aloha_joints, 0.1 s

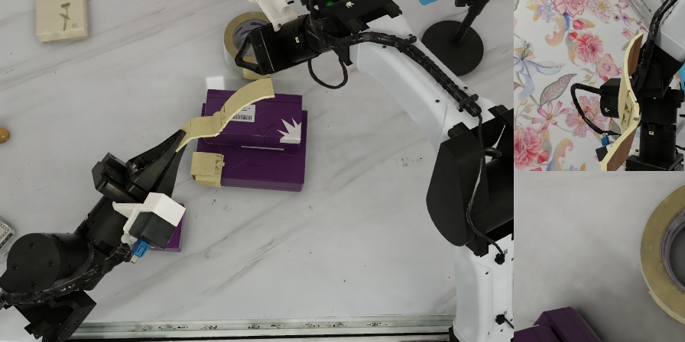R joints 25 126 110 -42 -27 5, 463 -3 126, 23 62 -75, 54 -73 -43, 48. L joints -42 54 16 56 0 41, 242 85 301, 70 -64 30, -36 -69 -63, 1. Camera -1 5 851, 35 -1 -94, -2 -100 0
[-0.737, 0.936, 0.285, 0.970, 0.004, 0.708, 0.02, 0.443, 2.199, 1.924, -0.728, -0.472, 0.085, 0.51]

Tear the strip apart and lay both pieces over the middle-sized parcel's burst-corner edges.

[-0.737, 0.936, 0.285, 0.970, 0.005, 0.708, 0.00, 0.402, 2.102, 1.867, -0.746, -0.637, 0.289, 0.50]
